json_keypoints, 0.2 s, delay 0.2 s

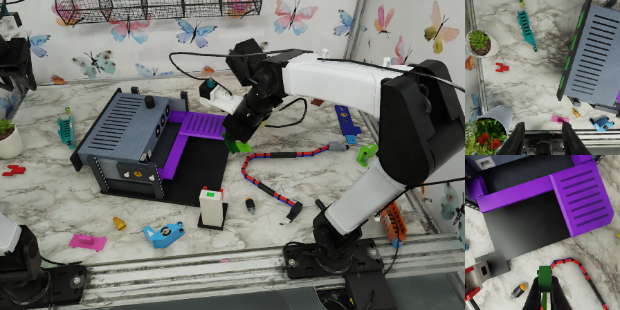R 256 -117 158, 30 37 -88, 82 -57 4, 11. L 297 303 301, 27 0 -96, 0 -100 0, 41. Camera -307 -70 685, 69 -6 -72, -10 -100 -1
{"right": {"points": [219.9, -161.1, 263.7, 243.4, -107.6, 157.8, 269.2, -125.6, 159.1]}, "left": {"points": [264.7, 302.9, 416.8, 297.2, 272.4, 301.3, 297.5, 333.3, 301.3]}}

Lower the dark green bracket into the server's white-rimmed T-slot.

{"right": {"points": [215.7, -114.9, 288.1, 248.3, -33.6, 205.5, 266.1, -42.7, 205.9]}, "left": {"points": [264.6, 302.9, 416.7, 297.0, 272.8, 301.1, 297.3, 332.8, 301.2]}}
